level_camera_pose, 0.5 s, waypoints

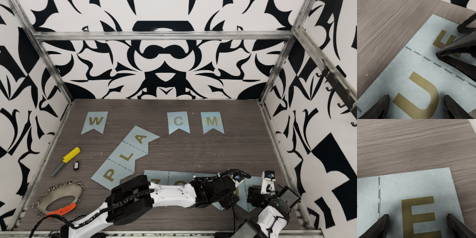R 357 865 305, 10 75 66, 98 2 -17, 78. L 234 866 314, 65 67 37, 49 1 -87, 76. Camera 882, 1 78 63, 100 -1 0
R589716326510575566598502483078 L558716328565567537549501413076

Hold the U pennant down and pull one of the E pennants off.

R592720323511574567599501483077 L555723327563570535548501413076
